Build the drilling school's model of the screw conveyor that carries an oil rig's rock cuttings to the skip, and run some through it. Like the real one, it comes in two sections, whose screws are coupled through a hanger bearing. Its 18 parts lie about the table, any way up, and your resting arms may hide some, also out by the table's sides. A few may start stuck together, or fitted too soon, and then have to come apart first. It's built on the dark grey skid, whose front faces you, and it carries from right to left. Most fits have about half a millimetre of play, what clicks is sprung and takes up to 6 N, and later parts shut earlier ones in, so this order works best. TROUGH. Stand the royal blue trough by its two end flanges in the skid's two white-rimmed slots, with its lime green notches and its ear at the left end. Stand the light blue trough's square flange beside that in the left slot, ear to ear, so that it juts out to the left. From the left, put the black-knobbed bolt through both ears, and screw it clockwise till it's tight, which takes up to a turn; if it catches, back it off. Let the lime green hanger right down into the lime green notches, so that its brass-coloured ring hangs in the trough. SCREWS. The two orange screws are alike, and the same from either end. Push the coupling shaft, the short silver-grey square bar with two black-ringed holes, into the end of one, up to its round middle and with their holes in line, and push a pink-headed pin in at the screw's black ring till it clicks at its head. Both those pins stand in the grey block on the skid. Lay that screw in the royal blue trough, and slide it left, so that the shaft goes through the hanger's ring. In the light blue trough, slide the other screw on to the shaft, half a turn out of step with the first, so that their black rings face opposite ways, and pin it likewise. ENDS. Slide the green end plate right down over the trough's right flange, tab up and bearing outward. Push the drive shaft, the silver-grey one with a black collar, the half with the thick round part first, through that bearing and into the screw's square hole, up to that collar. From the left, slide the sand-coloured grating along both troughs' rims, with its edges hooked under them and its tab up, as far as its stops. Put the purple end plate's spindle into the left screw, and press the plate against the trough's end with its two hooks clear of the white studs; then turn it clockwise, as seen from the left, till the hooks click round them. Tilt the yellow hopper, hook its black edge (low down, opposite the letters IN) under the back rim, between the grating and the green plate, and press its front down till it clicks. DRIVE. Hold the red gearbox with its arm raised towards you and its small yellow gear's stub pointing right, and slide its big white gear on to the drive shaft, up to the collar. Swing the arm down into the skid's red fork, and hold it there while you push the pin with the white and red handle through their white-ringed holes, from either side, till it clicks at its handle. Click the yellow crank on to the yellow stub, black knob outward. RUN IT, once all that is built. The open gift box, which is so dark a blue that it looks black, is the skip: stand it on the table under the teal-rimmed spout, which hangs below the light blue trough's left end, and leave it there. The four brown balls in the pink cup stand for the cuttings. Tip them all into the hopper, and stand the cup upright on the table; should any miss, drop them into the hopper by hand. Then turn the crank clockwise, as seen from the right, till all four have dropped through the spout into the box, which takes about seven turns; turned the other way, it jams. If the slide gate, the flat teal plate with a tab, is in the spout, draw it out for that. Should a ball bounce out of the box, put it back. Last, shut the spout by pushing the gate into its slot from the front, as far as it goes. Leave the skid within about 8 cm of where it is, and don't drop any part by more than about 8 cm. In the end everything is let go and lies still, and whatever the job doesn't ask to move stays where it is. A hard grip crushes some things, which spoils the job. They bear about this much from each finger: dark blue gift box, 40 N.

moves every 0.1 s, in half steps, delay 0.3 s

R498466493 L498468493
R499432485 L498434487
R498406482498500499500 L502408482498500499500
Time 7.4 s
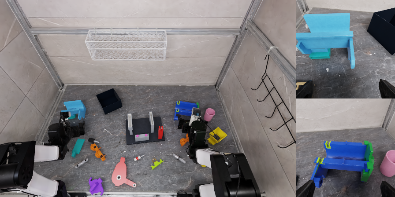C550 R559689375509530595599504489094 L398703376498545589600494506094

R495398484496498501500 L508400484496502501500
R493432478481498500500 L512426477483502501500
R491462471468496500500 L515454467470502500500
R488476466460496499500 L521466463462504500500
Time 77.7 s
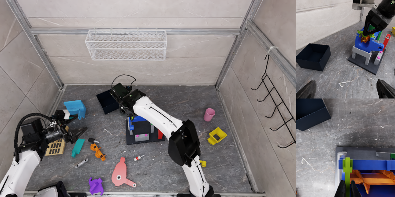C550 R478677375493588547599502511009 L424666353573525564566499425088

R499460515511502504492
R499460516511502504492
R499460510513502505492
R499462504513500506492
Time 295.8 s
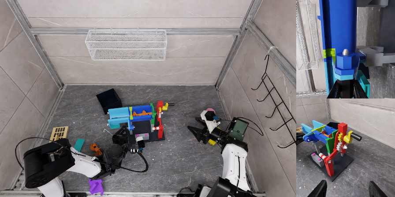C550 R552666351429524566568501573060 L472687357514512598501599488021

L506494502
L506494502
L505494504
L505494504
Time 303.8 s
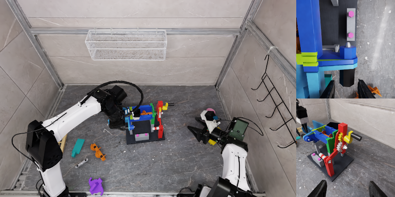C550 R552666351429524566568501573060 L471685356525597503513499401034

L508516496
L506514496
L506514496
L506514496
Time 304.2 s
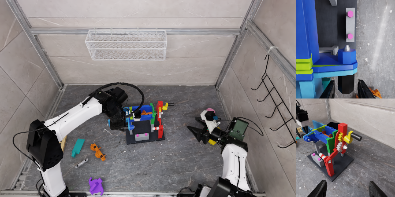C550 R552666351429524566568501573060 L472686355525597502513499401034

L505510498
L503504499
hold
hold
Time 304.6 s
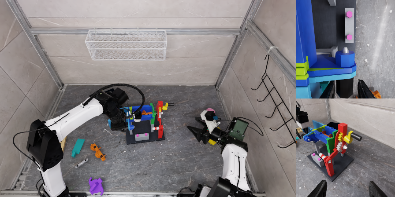C550 R552666351429524566568501573060 L472688355525597502512499401034

hold
hold
L498502499499500502466
L498502499499500502466
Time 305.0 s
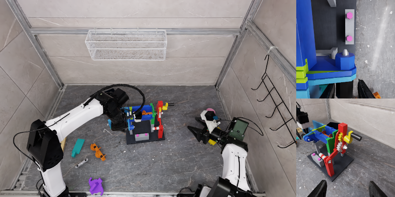C550 R552666351429524566568501573060 L473688355525597503513499401034

L498502499497500501480
L498502499497500501480
L498502499497500501480
hold
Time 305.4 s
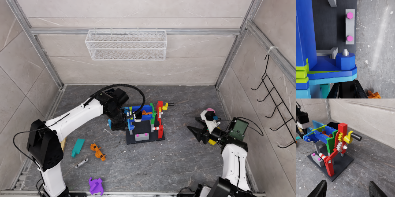C550 R552666351429524566568501573060 L473688355525597503513499401021

hold
hold
hold
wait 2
L502498511515500501490
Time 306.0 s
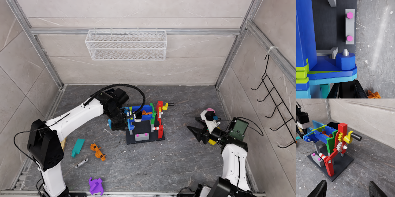C550 R552666351429524566568501573060 L473688355525597502513499401021

L503496522531498502490
L501496522529498501490
L503494522535498502490
L501492522537496502490
L503490522544496502490
L503488522546496503490
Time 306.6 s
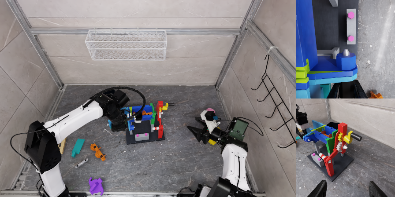C550 R552666351429524566568501573060 L473688355524597507512504401021

L503488522544496502490
L503486522544494502490
L505486523544494500490
L505484523544494500490
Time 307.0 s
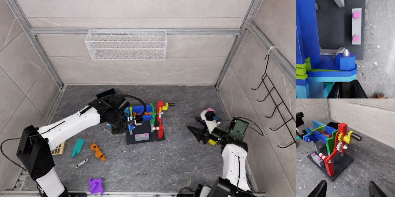C550 R552666351429524566568501573060 L473688355522595522511520403021

L505484523545494498490
L505482523545496498490
L505480523545496498490
L505480523545496498490
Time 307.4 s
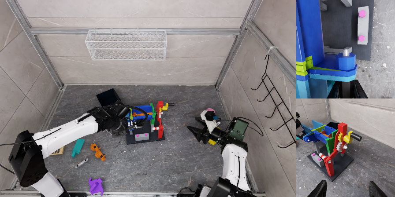C550 R552666351429524566568501573060 L473688355519591537511536407021

L505478523547496497490
L507476523547496497490
L506480519540498499490
L503484516532500498490
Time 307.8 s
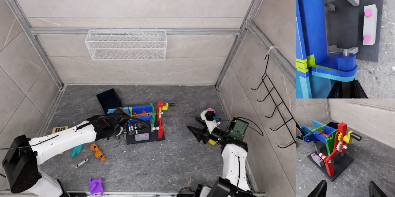C550 R552666351429524566568501573060 L473689356518584551510550414021

L502488511526500498490
L502492507523502500490
L502492507520502498490
L502492507515502499490
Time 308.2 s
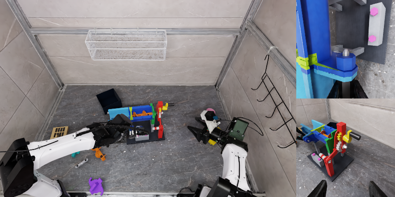C550 R552666351429524566568501573060 L473689356516577562510561421021

L502492507513502498490
L502492507511502499490
L502492507511502499490
L502492507511502499490
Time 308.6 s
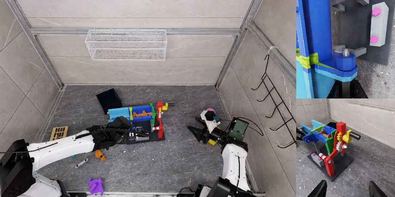C550 R552666351429524566568501573060 L473689356516574565510564424021

L502492507511502499490
L502492507511502499490
L502492507511502499490
L502492507509502499490
L502492507509502499490
L502492507509502499490
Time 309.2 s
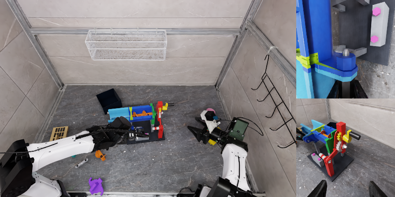C550 R552666351429524566568501573060 L473689356516574566510565425021

L502492507509502499490
L502492507509502499490
L500496506503502499490
L496498505496502499490
L495498509494502498490
L497496509492502497490
L497496509492502497490
L497496509494500498490
L497496508
L497496508
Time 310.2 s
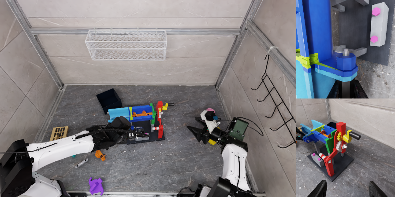C550 R552666351429524566568501573060 L473689356517574565509565424021

L497496508
L497496508
L497498508
L497498508
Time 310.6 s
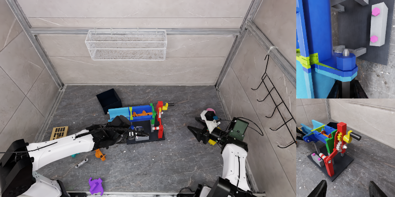C550 R552666351429524566568501573060 L473689356517575564509563423021

L498498506
L498498506
L498498506
L498498506
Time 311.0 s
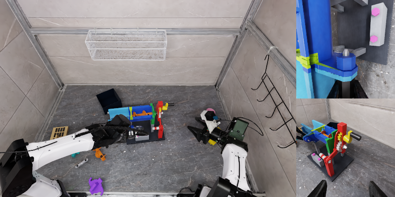C550 R552666351429524566568501573060 L473688356517576563509562422021

L498498506
L498498506
L498498506
L498498506
L498498506
L497498508498500499490
L496500507
L497498509496500499490
L497500509
L497498509
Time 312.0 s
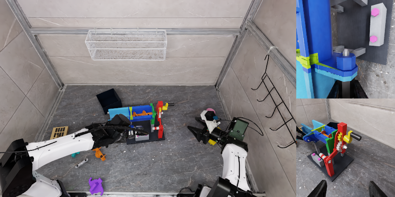C550 R552666351429524566568501573060 L473688356518576562509562422021

L497500508
L501500504
L503500499
hold
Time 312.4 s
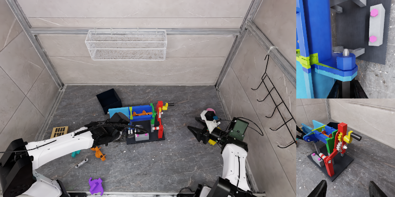C550 R552666351429524566568501573060 L473688356519578560509559420021

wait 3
R495500509488502511484 L502500501502498501520
R488500517475504523484 L502500501502498501520
R485500525466508531491 L502500501502498501518
R485500531461510535500 L502490501
R487500532458512536500 L498466487505498498500
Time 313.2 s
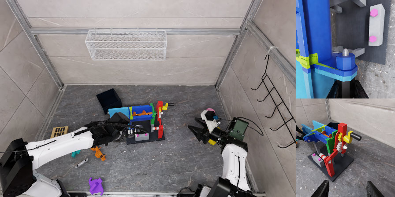C550 R552666351429524566568502573054 L473688356519578560509559420022

R488502534455514538500 L495450473505500498500
R488500534455514538500 L490438463
R488498536458514536500 L491428459504498495500
R488498536458514536500 L493442470504498495500
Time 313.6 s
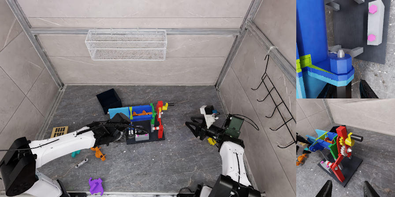C550 R549666354426523563567525569045 L472690356517579559508558419040

R490496537458514536500 L495462484
R490496537458514536500 L493480489
R489494538461514535500 L496484492
R488490540461514535500 L500482494
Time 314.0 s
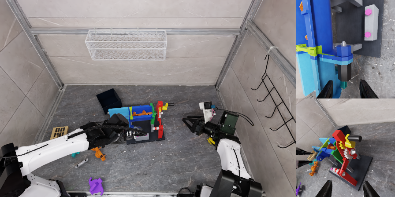C550 R545667358424523561562555556045 L471683351518578560507560420040

R488486540463514534500 L500480494502498494500
R490484541463514534500 L501480496502498494500
R490482543463514534500 L503482497
R490482543463514534500 L504490499
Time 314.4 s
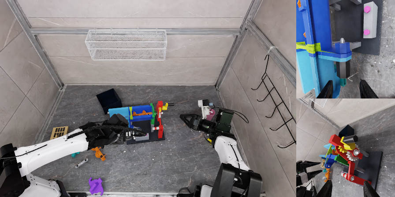C550 R542668362423523559551577537045 L470683351517579560507559420040

R488482542463514534500 L502498501
R488484542465514535500
R488484542465514535500
R490482541467514533500
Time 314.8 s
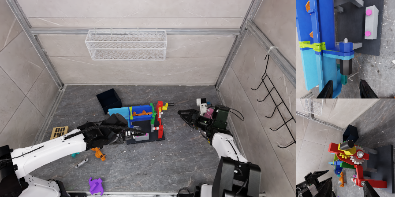C550 R540668366422522558539590519045 L471681350518578560509560420040

R493480540471514528500
R494478536477512524500
R495480534480512521500
R495482534482512521500
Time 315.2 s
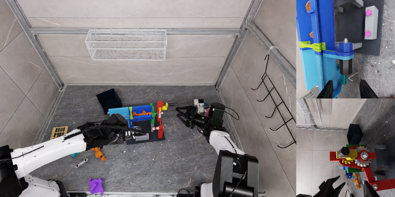C550 R537669370421521557521598494045 L471681350518578560509560420040

R493484533482510521500
R496484530488510517500
R500482525495508509500
R504480520503506503500
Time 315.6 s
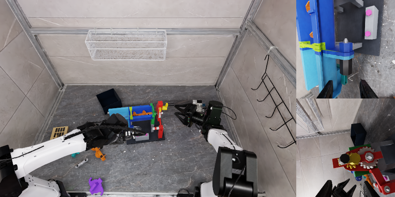C550 R535668373420519557508597479045 L471681350518578560509560420040

R504482518506504500500
R503484516509504499500
R503486516510504497500
R502488513508504496500
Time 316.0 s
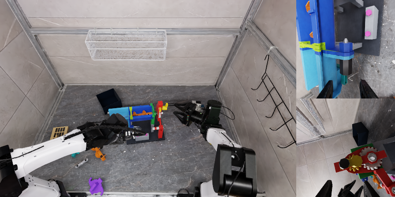C550 R535668374420519558502596471045 L471681350518578560509560420040

R501492509505502498500
R501496504
hold
hold
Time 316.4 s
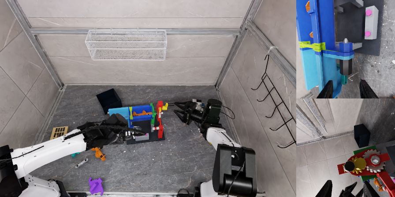C550 R535666376421517559502597474045 L471681350518578560509560420040

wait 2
R490506509
R483510518
R481512519
R483506518
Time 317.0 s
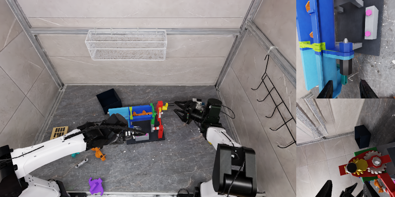C550 R535666376422517560502597475045 L471681350518578560509560420040

R486500516
R488496517
R489498515
R489500515
